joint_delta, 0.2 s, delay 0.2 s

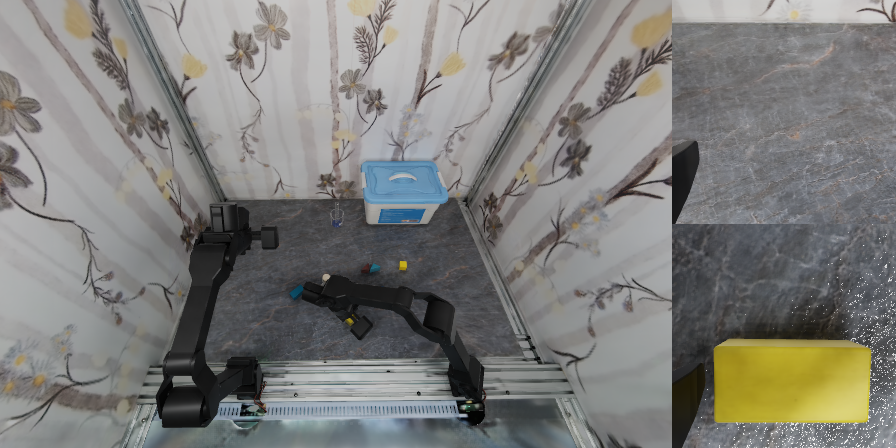R joints 65 123 92 -67 13 113, 196 14 30, 15 -22 -96, -74 -67 4, 86. L joints 0 69 74 -45 0 0, 347 304 291, 77 0 -64, 0 -100 0, 86. Camera -121 64 894, 63 -1 -77, -1 -100 0

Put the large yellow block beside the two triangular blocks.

R498506490517500501463
